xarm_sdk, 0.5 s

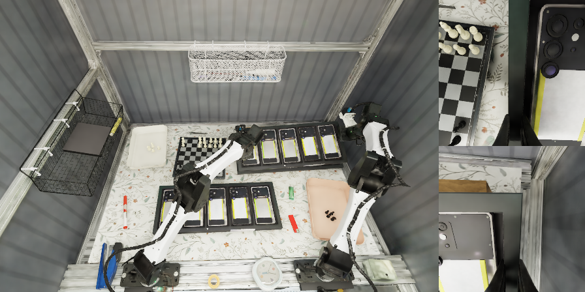R 548 -533 120, 54 1 -84, 6 -100 2, 15. L 471 -37 92, 53 3 -85, 7 -100 1, 15. Camera -120 68 883, 63 -2 -78, -2 -100 0
right.set_servo_cartesian([547.7, -532.8, 119.8, 178.4, -32.8, 4.2])
right.set_gripper_position(135)
left.set_servo_cartesian([471.1, -37.2, 91.9, 179.4, -32.1, 4.2])
left.set_gripper_position(134)

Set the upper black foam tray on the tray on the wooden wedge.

right.set_servo_cartesian([542.6, -531.8, 106.2, 180.6, -31.7, 2.8])
right.set_gripper_position(0)
left.set_servo_cartesian([465.6, -37.9, 82.3, 180.7, -31.1, 3.1])
left.set_gripper_position(0)
